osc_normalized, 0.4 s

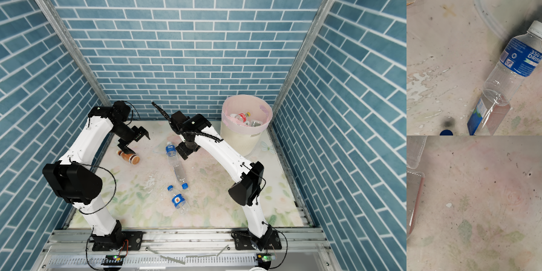R 345 -18 220, 34 3 -94, 61 -76 20, 94. L 379 244 199, 13 -26 -96, 71 -66 27, 94. Camera -55 -60 797, 64 -1 -77, -1 -100 1

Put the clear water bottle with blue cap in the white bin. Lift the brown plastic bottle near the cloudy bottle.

[-0.094, 0.179, -0.190, 0.053, 0.145, -0.153, -1.00, 0.058, 0.223, -0.142, 0.128, 0.095, 0.150, -1.00]
